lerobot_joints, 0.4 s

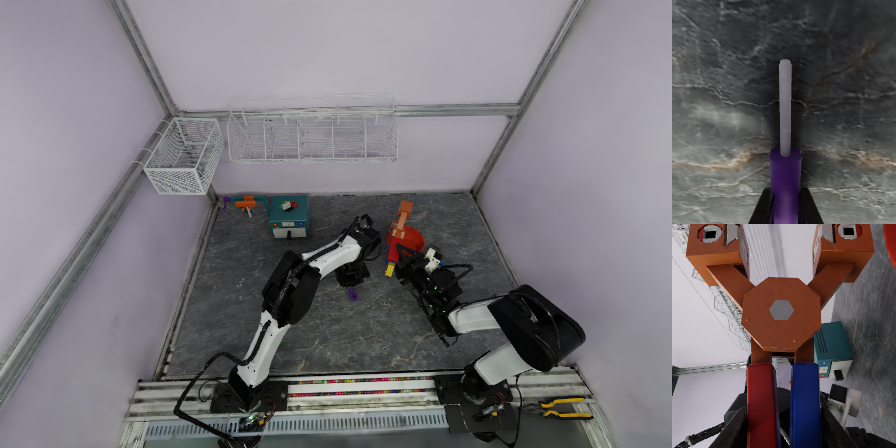R joints 25 90 16 74 -3 99, 349 -130 159, 89 46 2, -5 15 -99, 40. L joints -43 129 103 -66 0 -62, 311 16 21, -3 4 -100, 32 -95 -5, 15. Camera -106 77 873, 63 -2 -78, -3 -100 0
{"right_j1.pos": 25.2, "right_j2.pos": 89.6, "right_j3.pos": 16.5, "right_j4.pos": 74.4, "right_j5.pos": -2.8, "right_j6.pos": 99.4, "right_grip.pos": 42, "left_j1.pos": -43.1, "left_j2.pos": 128.9, "left_j3.pos": 103.3, "left_j4.pos": -66.1, "left_j5.pos": -0.2, "left_j6.pos": -61.9, "left_grip.pos": 16}

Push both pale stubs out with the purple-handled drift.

{"right_j1.pos": 25.2, "right_j2.pos": 89.6, "right_j3.pos": 16.5, "right_j4.pos": 74.4, "right_j5.pos": -2.8, "right_j6.pos": 99.4, "right_grip.pos": 0, "left_j1.pos": -42.9, "left_j2.pos": 127.0, "left_j3.pos": 102.6, "left_j4.pos": -65.0, "left_j5.pos": -0.8, "left_j6.pos": -10.2, "left_grip.pos": 0}
